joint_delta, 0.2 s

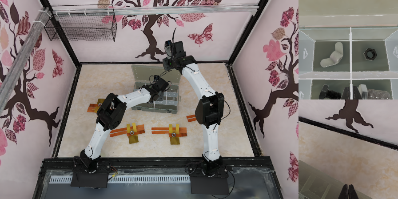R joints 21 125 123 -42 0 0, 549 -94 241, 68 26 -69, 36 -93 0, 0. L joints -43 130 101 -31 -22 -32, 444 -26 58, 59 -3 -81, -8 -100 -2, 2. Camera -180 -25 995, 53 3 -85, 3 -100 -2

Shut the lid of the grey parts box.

R498499490507504506500 L500500500500500500498
